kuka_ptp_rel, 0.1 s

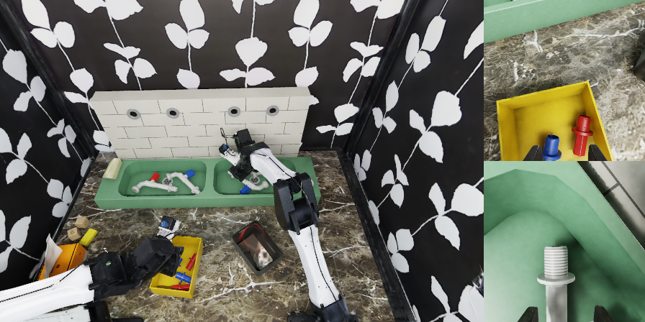R joints 24 141 122 -44 -4 -29, 539 -71 64, 40 23 -89, 75 -64 17, 44. L joints -60 54 31 -28 -25 -31, 191 118 133, 65 -28 -71, -35 -94 5, 34. Camera -143 -71 889, 67 -1 -74, -1 -100 0

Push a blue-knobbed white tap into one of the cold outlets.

R: PTP_REL {A1 0.05, A2 -0.16, A3 -0.37, A4 0.26, A5 0.09, A6 0.00}
R: GRIP(44.3)
L: PTP_REL {A1 -0.83, A2 -0.59, A3 -1.08, A4 3.16, A5 -2.54, A6 -1.89}
L: GRIP(56.1)
